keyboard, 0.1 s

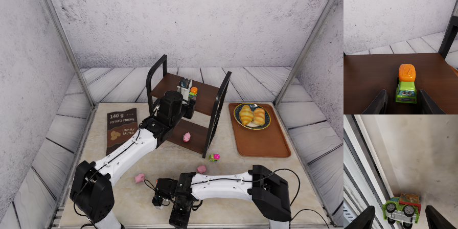R 34 859 227, -6 99 -15, 28 16 95, 71. L 67 541 583, 44 20 88, 89 0 -45, 42. Camera 893, 0 74 67, 100 0 0

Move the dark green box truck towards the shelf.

R> x12 L> a3 r2 s5 x1
